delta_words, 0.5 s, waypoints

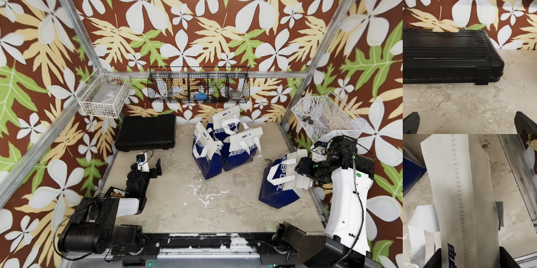R 417 595 318, 3 91 41, 92 14 -36, 53. L -272 714 444, -1 20 98, 100 -3 1, 94. Camera 839, 0 75 66, 100 1 0

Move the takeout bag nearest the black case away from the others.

R down 6 near 2 tipaway 0 open 27 L right 0
